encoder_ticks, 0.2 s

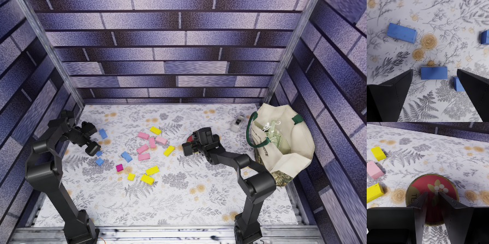R joints 22 103 50 12 2 2, 424 -139 54, 72 25 -65, 32 -95 0, 17. L joints 18 113 85 -52 17 57, 402 386 58, 24 -23 -94, -64 -77 2, 75. Camera -129 -65 888, 64 0 -77, -1 -100 0
2301,3215,2614,2188,2076,2074,17,2257,3335,3011,1460,2241,2695,75

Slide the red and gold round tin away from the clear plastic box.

2321,3203,2592,2185,2074,2070,17,2257,3335,3011,1460,2241,2695,75
